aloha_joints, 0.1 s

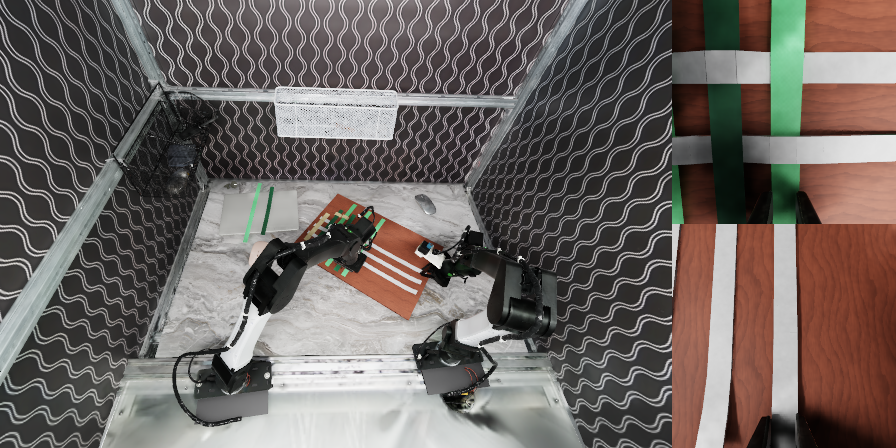R joints -22 83 36 -31 -33 -68, 258 -312 29, 36 44 -83, 76 -65 -2, 14. L joints -51 126 95 -44 -3 -10, 313 -60 25, 21 -17 -96, -64 -77 0, 14. Camera -142 83 885, 59 -11 -80, -12 -99 4
[-0.888, 2.196, 1.666, -0.767, -0.053, -0.179, 0.15, -0.388, 1.447, 0.625, -0.545, -0.572, -1.189, 0.15]

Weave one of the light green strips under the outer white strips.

[-0.888, 2.196, 1.666, -0.766, -0.053, -0.179, 0.08, -0.391, 1.457, 0.625, -0.533, -0.582, -1.206, 0.10]
